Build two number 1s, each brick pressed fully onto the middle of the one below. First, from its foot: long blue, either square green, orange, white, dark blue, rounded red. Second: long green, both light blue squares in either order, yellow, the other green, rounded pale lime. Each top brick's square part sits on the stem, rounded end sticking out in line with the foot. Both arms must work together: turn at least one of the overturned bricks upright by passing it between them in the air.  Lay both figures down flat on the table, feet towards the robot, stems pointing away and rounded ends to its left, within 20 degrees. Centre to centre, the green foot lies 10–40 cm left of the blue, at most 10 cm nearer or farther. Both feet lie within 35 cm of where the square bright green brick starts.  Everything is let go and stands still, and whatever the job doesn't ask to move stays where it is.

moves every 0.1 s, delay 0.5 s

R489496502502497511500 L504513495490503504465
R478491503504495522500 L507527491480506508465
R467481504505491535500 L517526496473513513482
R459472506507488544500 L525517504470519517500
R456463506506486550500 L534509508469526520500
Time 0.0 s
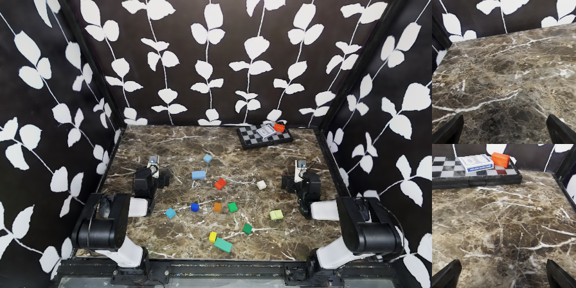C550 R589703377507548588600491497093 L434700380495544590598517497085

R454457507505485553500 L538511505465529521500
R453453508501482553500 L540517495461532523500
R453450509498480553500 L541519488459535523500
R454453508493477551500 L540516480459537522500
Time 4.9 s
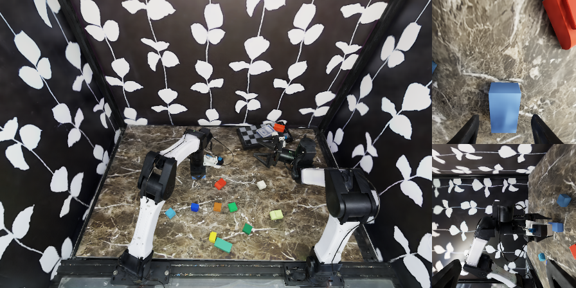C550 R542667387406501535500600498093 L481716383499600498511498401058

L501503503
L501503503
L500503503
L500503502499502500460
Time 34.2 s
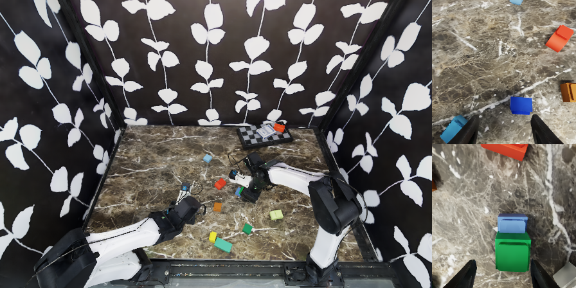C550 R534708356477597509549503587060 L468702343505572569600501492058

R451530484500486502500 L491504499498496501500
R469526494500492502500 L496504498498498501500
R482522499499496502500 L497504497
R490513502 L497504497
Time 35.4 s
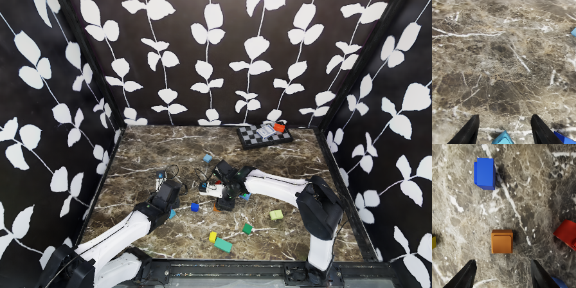C550 R504706343468595507518499598060 L450699350487572568598501519058

hold
hold
hold
hold
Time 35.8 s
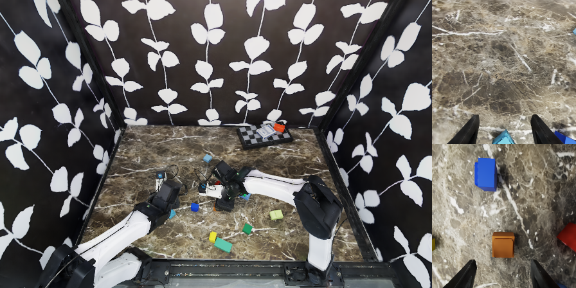C550 R504708343468595505517501599060 L450699349486572568598501519058

R497508503502501501500
R493517506503502503500
R494526504502502501500
R495529502501501500500
R495522501500501500500
R497515502500501500500
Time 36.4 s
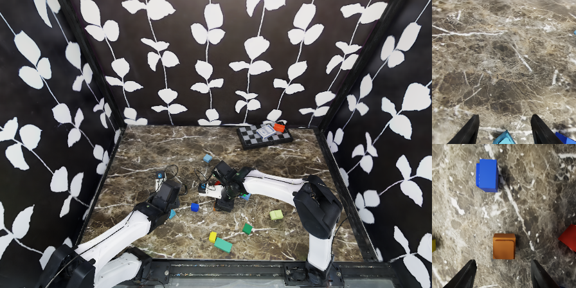C550 R503709343467594505516500599060 L450699349486572568598501520058

R497506502
R497502501
R498500500
hold
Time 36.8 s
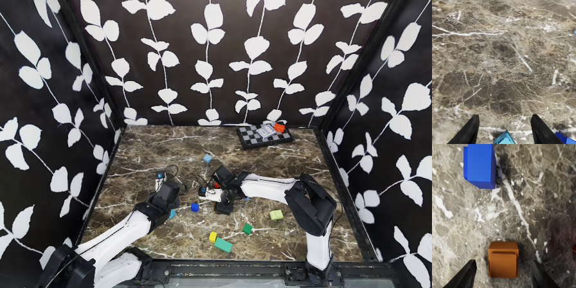C550 R503718343468595504517501599060 L450699349486572568598501520058

hold
hold
R499500500500501500460
R500500500500501499460
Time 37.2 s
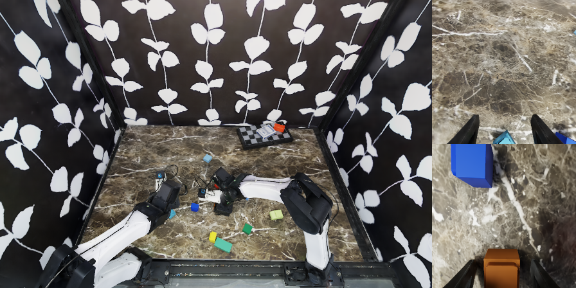C550 R503719343467594505517501599060 L450699349486572568598501520058

R500500500500501499460
R500500500500501499470
R500500500501500499471
R500500500501500499471
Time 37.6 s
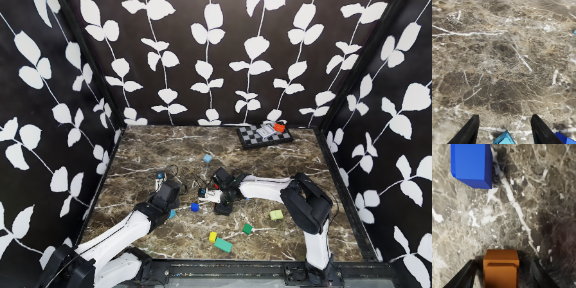C550 R503719343467594505517501599042 L450699349486572568598501520058

hold
hold
hold
hold
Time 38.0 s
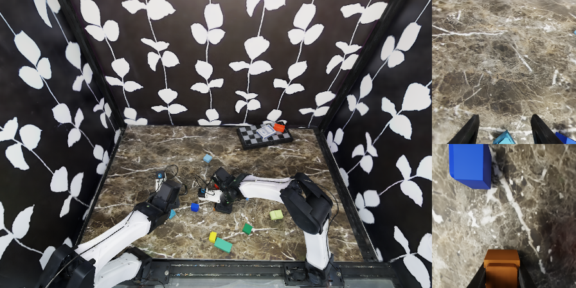C550 R503719343467594505518501598029 L450699349486572568598501520058

R506492495498500496490
R513483489495500493490
R522463504498505497490
R528444520502510502490
R547441536505517504490
R563446547506523504490
R563464546506522504490
R557480540506520503490
R537499518502511501490
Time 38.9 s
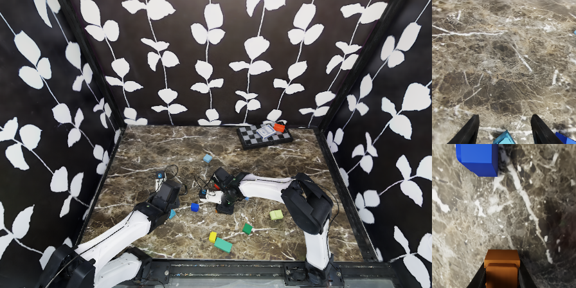C550 R509713344471596503523504597029 L450699349486572568598501520058

R520509503500505499490
R507504498
R502499500
R500494503503500501490
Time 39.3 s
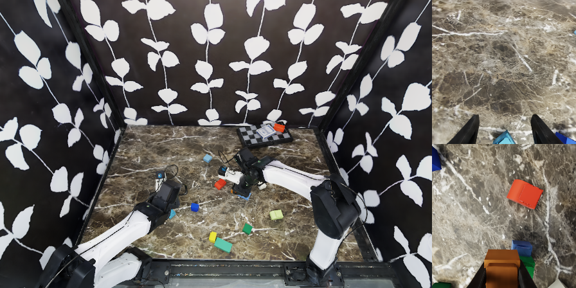C550 R527703359470594515545500589029 L450699349486572568598501520058

R500494504503500501490
R501494503503500501490
R500494503
R501494502
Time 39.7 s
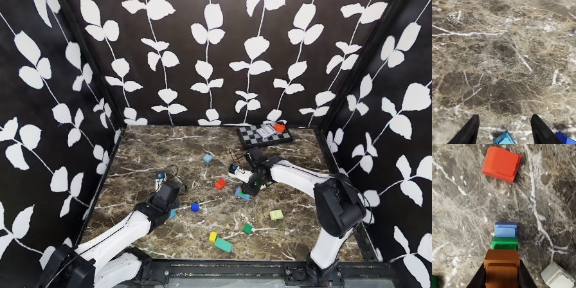C550 R532707359472595513549502587029 L450699349486572568598501520058

R501494502
R500494502
R500495501
R500498501
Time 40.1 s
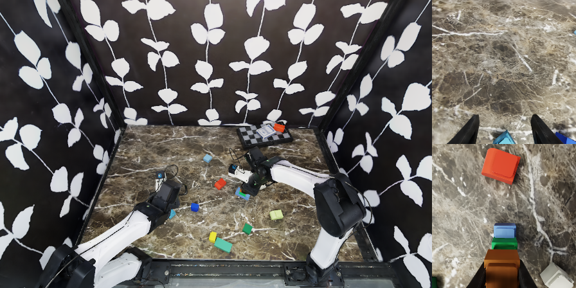C550 R532707359472595514549502587029 L450699349486572568598501520058

hold
hold
hold
R500503500
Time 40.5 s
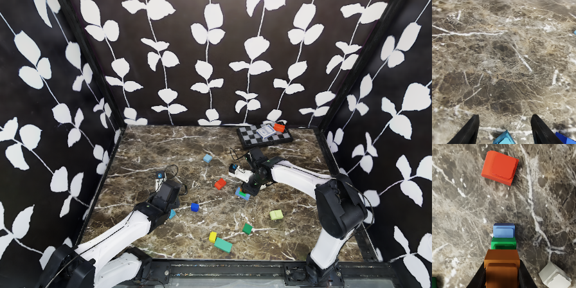C550 R532706359471594516549500587029 L450699349486572568598501520058

R499506502
R499508502501500501490
R499508502
R500507501
R499503502
R499502502
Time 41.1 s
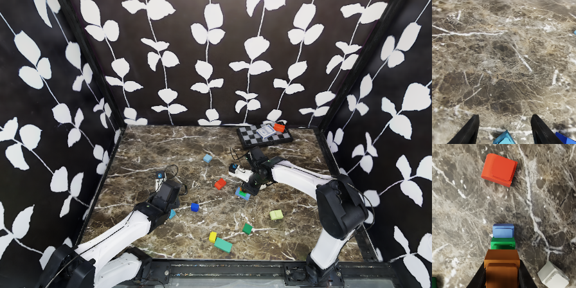C550 R532705359471594516549500587029 L450699349486572568598501520058

R499503501
R499503501
R500503500
R500503500
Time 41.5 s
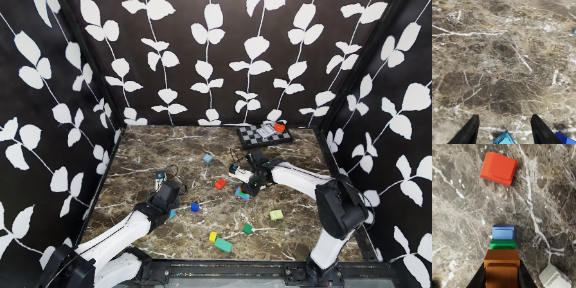C550 R532707360470594517549499587029 L450699349486572568598501520058

R500503500
R500503500
R500503500
R500503500
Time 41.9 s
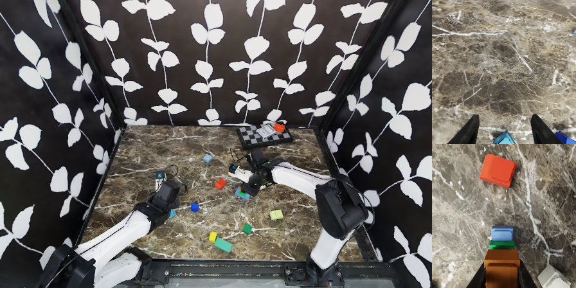C550 R532707360470594518549499587029 L450699349486572568598501520058

hold
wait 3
R499501500499500500490
R499502499
R500504499498500499490
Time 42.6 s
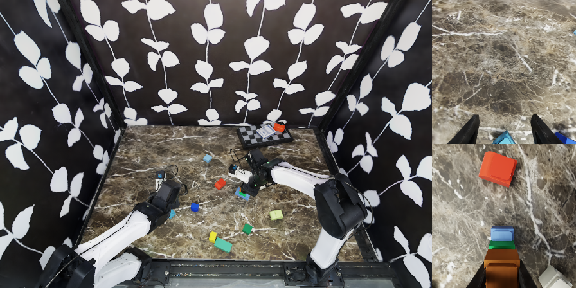C550 R532708360471594517549500587029 L450699349486572568598501520058

R500505499
R500504499
R500505499498500499490
R504509494496500497490
R507512491494500496490
R509514488493500494490
R508514489494500495490
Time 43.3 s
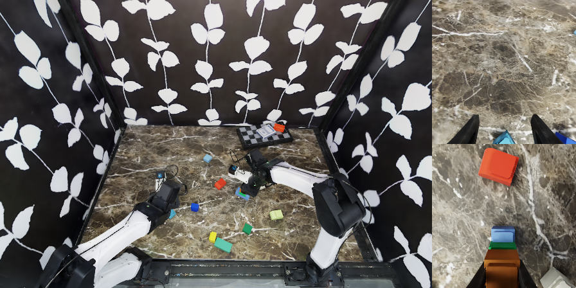C550 R532709360471594516549500587029 L450699349486572568598501520058

R510516487493500494490
R511515486493500493490
R512516484492500493490
R514518482491500492490
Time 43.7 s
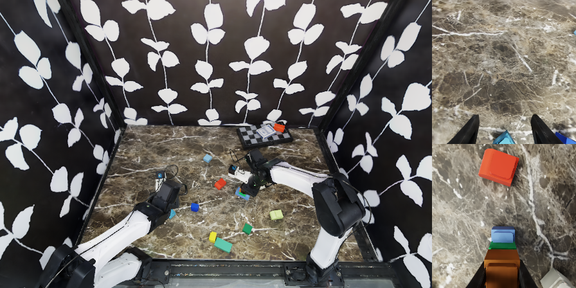C550 R532709360471594516549501587030 L450699349486572568598501520058

R515520480490500491490
R516521479490500491490
R516520479490500491490
R516520479490501491490
R516520479490501491490
R516520479490501491490
R516520479490501491490
R516520479490501491490
R516520479490501491490
R516520479490501491490
R512515484492500493490
R508510490495500496490
R505504495497500498490
R501499500500500500490
R501500500500500499531
R501500499500500499531
R502500499499500499527
R502500499
R501500499
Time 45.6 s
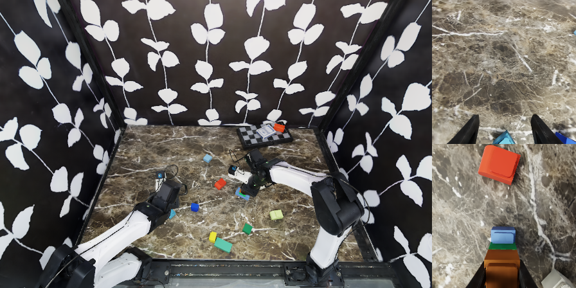C550 R532710360471595515549502587030 L450699349486572568598501520058

hold
hold
R507492490497502498500 L510501498501504499500
R514484481495503496500 L520502497503508498500
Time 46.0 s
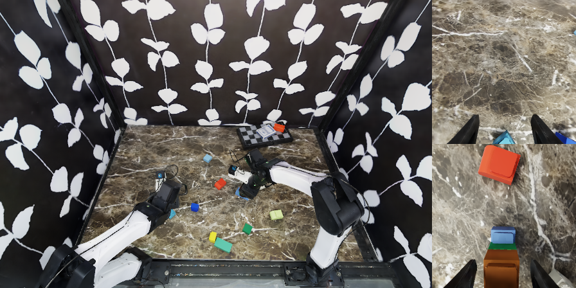C550 R532710360471595514549502587059 L450699349486572568598501520058

R528471488499518499500 L542508488503517498500
R539456500506532502500 L559516479502525498500
R551466516509544502500 L559525471499527500500
R556485525507550501500 L550528471498524502500
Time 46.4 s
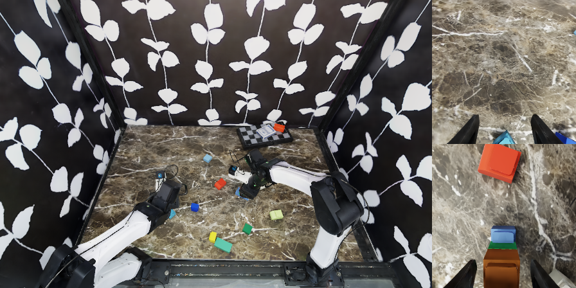C550 R533710359472595513549502587059 L450699350486572568598501520058

R546510532503543500500 L533523477498517503500
R534521537502535500500 L521519482498512503500
R518524529501522499500 L508513489498507502500
R507523518500513499500 L501510492499504502500
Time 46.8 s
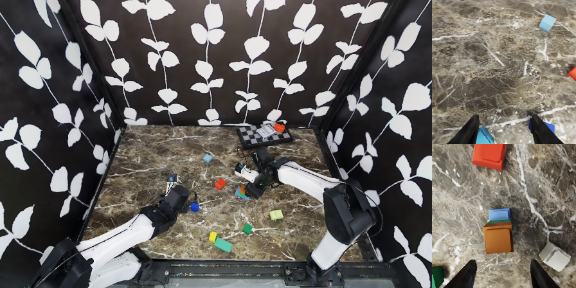C550 R542699359474594522566501575059 L467701345505570571600498495058

R502509512502507499500 L497510493498503502500
R500500510504504500500 L497510493498502503500
R500496508504503500500 L497510493498502503500
R500496508504502500500 L497510493498502503500
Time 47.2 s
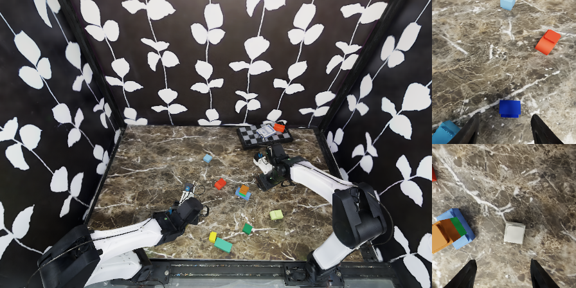C550 R554705367484595527589502546059 L477705340514571569598499481058

R500496507503502500500 L496509494498502502500
R500496506503502500500 L497506496
R500497506503502500500 L500502498
R500497504
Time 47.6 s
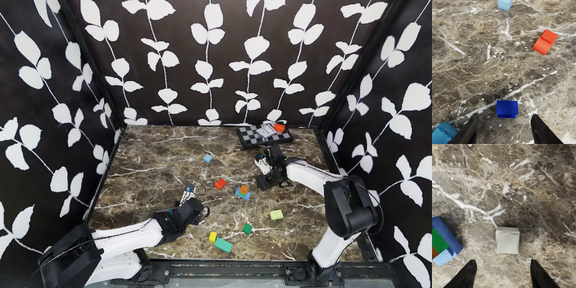C550 R555709368486595527591502542060 L477705340515571569598499480058

R500498503
hold
hold
hold
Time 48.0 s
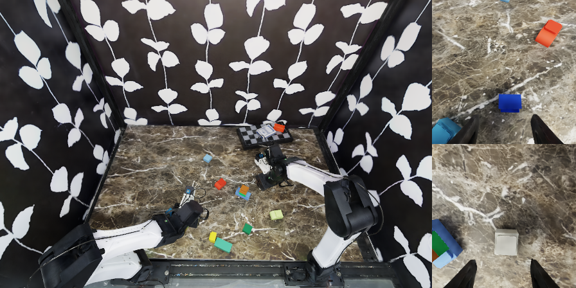C550 R555708369486595528591501541059 L476707339514572568598501479058

hold
R498507505502502501500
R496515511504503501500
R497526509502503501500
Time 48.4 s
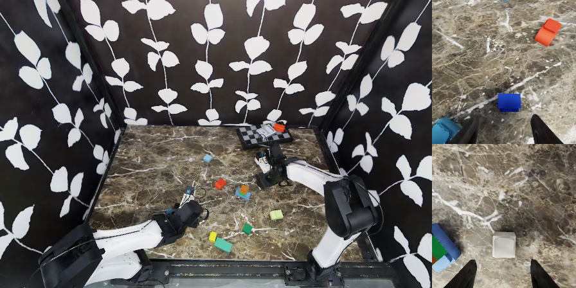C550 R555708370487595530591500540059 L476707338514572568598501479058

R500537502498502499500
R501537494496501498500
R502530492495500498500
R501518494497500499500
R500512494
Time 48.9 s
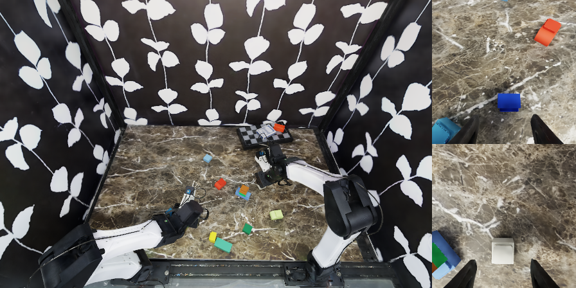C550 R554709374486593535592500538060 L476707338514572568598501478058

R501510493
R501511492
R501511491497500499500
R502511491497500499500
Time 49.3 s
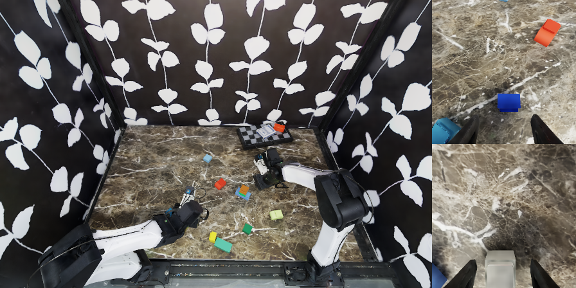C550 R554717373487594532593500537060 L476707338515572568598501478058

R501510492497500499460
R501507495498499499460
R500503498499500500460
R500502498499500500470
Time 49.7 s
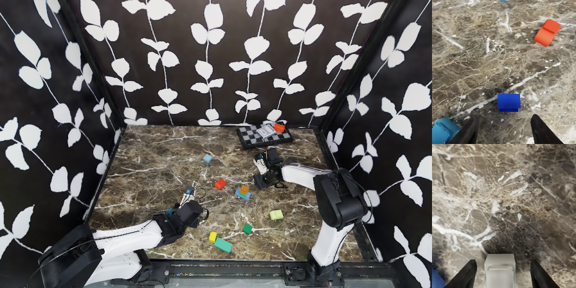C550 R554717374487593533593500537060 L476707338515572568598501478058

R500502498499500500470
R500502498499500500470
R500502498
R500502498
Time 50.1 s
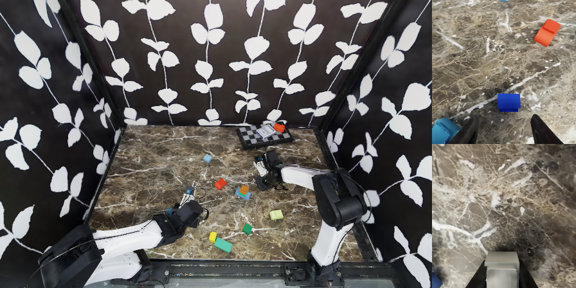C550 R554719372488594531593500537031 L476707338515572568598501478058

R500502498
R500502498
R500502498
R500502498
R500502498
R500502498
R502496491494499498490
R504491484490498496490
R492470489491489497490
R480449497493481498490
R460434504500467501490
R446428505504458504490
R443440490506454505490
R446450479508454506490
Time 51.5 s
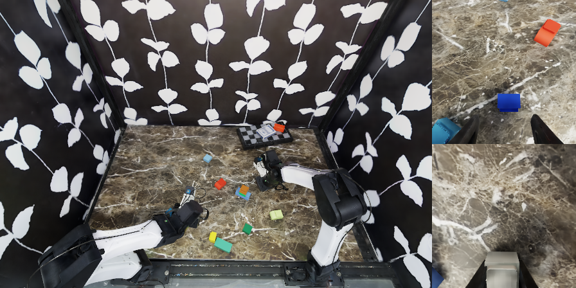C550 R555718369490596524592500538031 L476707339515572568598501478058

R465478472506466505490
R481492471505477505490
R496499477504487504490
R501500485503492503490
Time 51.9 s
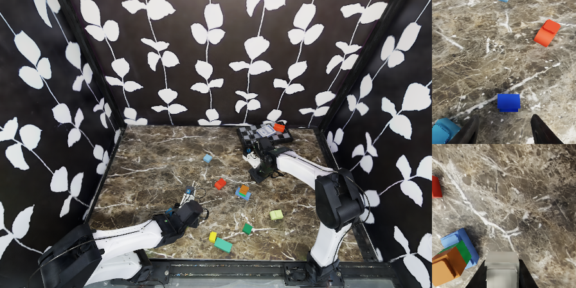C550 R537699371478595522570500571031 L476707339515572568598500478058

R498490498505495504490
R496488501504497504490
R496488501503497503490
R497488500503497503490
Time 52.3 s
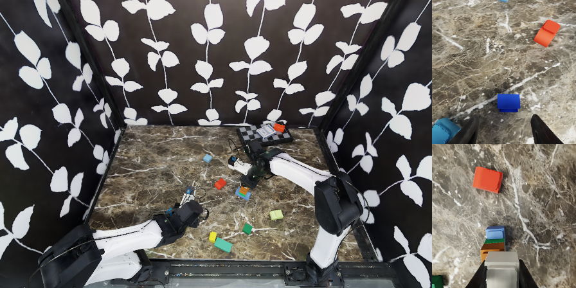C550 R533703360475596513553502585031 L476707339515572568598500478058

R497488500502497503490
R497488500502497503490
R497489500502498503490
R497489501503499503490
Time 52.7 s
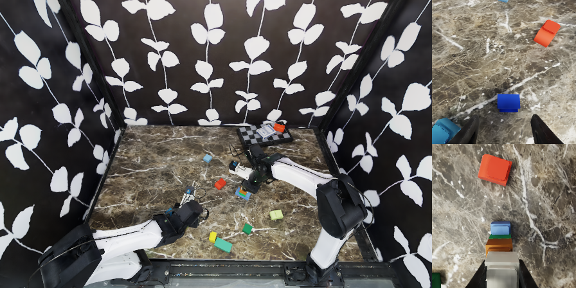C550 R533703360474595515552501586031 L476707339515572568598500478058

R498490502502500502490
R499494502
R500498501
R500498502
R500498502
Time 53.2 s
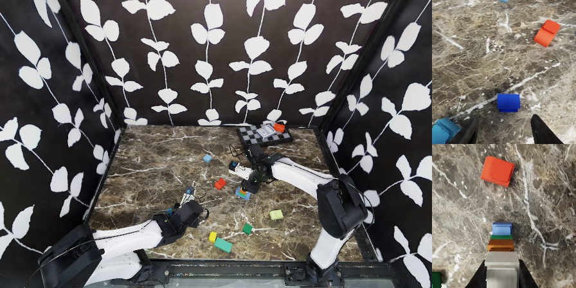C550 R532702360472595515550501587031 L476707339515572568598500478058

R500498502
R499498502
R499498503
R499498503
R500499502
hold
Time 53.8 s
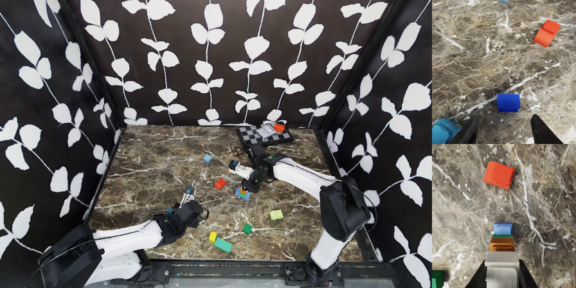C550 R532701360471594516550501587031 L476707339515572568598500478058

hold
hold
R499504500501500500490
R497506500501499501490
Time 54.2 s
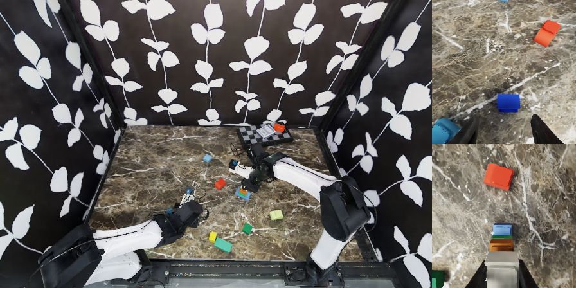C550 R532700360471594517550500587031 L476707339515572568598500478058

R497507499
R498508498
R499508497
R499509495
R500509495
R500509495
R500507496
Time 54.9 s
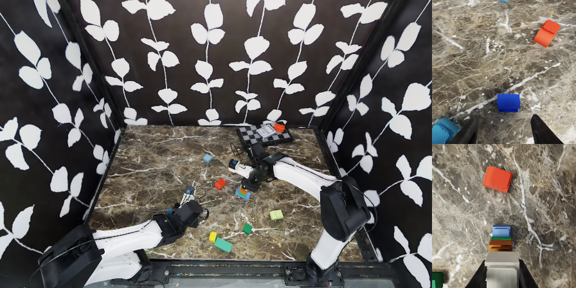C550 R531700361470594518550499587031 L476707339515572568598500478058

R499504498
R499503499
R500503499
R500503499
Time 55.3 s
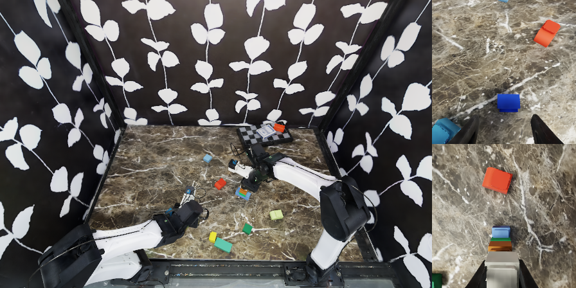C550 R531701360470594517549500587031 L476707339515572568598500478058

R501502499
hold
hold
hold
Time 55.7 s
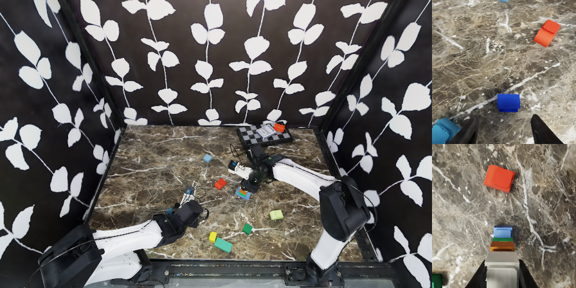C550 R531701360470594517549500587031 L476707339515572568598500478058

R501508499498500498490
R501514498497500498490
R502515497497500497490
R502512498497500498490
R503514495496500497490
R504517494495500496490
R506520491494500495490
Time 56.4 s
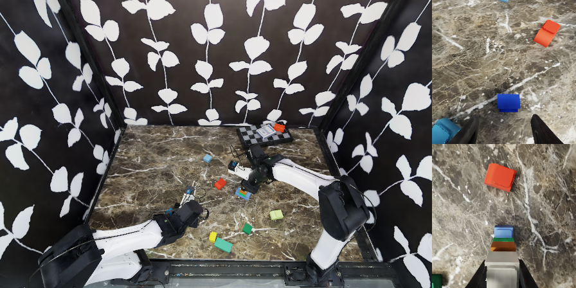C550 R531703360471594515549501587031 L476707339515572568598500478058

R508520488493500495490
R508521488493500495490
R510522486492500494490
R511523485492500493490
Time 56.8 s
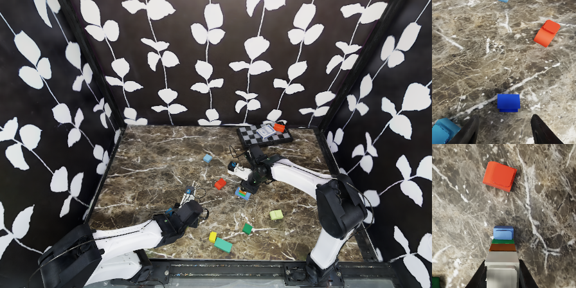C550 R531704360471594515549501587031 L476707339515572568598500478058

R513524483491500492490
R513524482491500492490
R515525480490500491490
R517525478489500490490
R517525478489500490490
R517525478489500490490
R517525478489500490490
R517525478489500490490
R517525478489500490490
R517525478489500490490
R517525478489500490490
R517525478489500490490
R513519483491500493490
R509512489494500495490
R505506494497500497490
R501499500500500500490
R501500499500500500531
R501500499500500500531
R501500499499500499526
R501499499
hold
R500498501
R500498501
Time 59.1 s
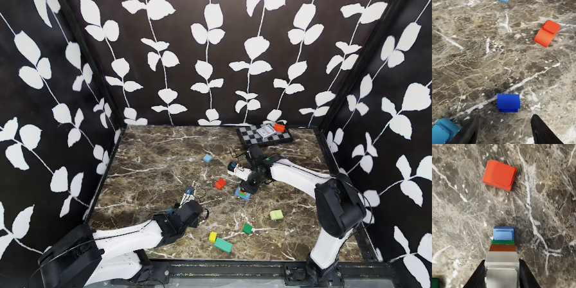C550 R531705360471594515549501587059 L476707339515572568598500478058

R506491490496497497500
R513483480493494495500
R523464475495477496500
R532448474499461499500
R543444476503455503500
R551449478505454506500
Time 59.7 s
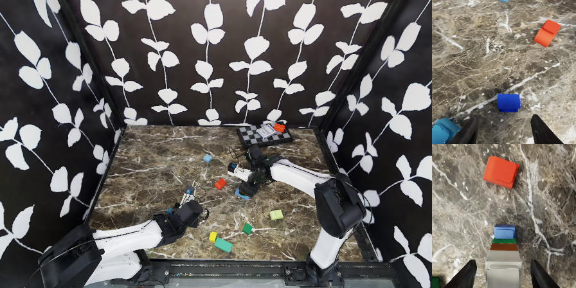C550 R531705359472595513549502587060 L476707339515572568598500478058

R548468477503462505500
R541482478501468505500
R528490483501478504500
R519493486500486504500
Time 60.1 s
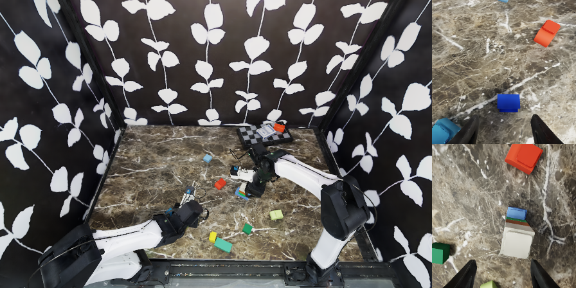C550 R539694354473596503525504597060 L476707339515572568598500478058

R510493488500492503500
R505494489500495503500
R502495489499497502500
R502495490
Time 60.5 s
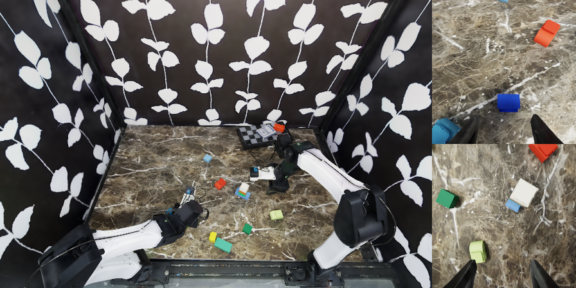C550 R554688351469595497495502600060 L476707339515572568598500478058

R502496490
R502496491
R502496492
R501498495
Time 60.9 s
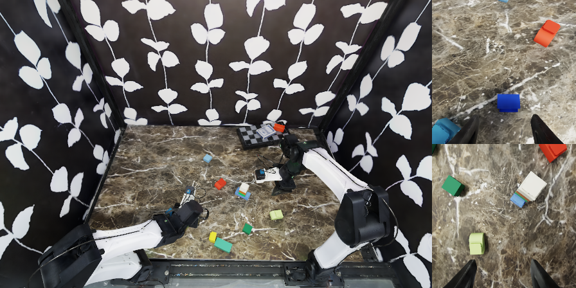C550 R556687351468595496489500599060 L476707339515572568598500478058

R501500497
hold
hold
hold
